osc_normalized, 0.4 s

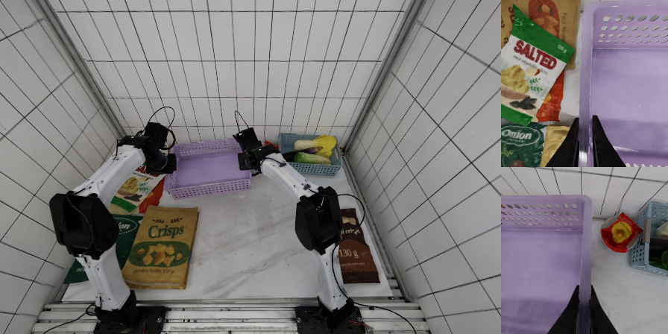R 520 -60 164, 64 11 -76, 16 -99 -1, 11. L 473 264 165, 39 6 -92, 15 -99 -1, 13. Camera -54 -65 801, 65 0 -76, 0 -100 0

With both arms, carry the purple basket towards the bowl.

[0.119, 0.124, -0.081, -0.004, 0.001, -0.098, 1.00, 0.236, 0.133, -0.079, 0.001, 0.007, -0.098, 1.00]
